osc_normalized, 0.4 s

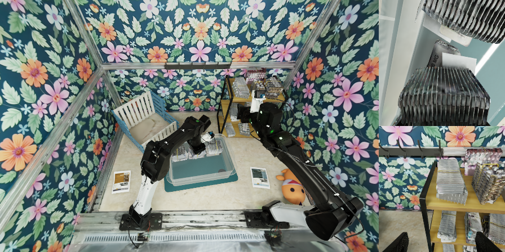R 401 -198 393, 98 6 -21, 6 -100 -1, 74. L 342 29 104, 5 -6 -100, -87 -49 -1, 56. Camera -120 73 885, 63 -1 -77, -1 -100 0

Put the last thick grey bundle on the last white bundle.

[0.157, -0.002, 0.106, -0.001, 0.026, -0.044, -0.64, 0.083, 0.011, -0.070, 0.003, 0.000, -0.334, 0.09]
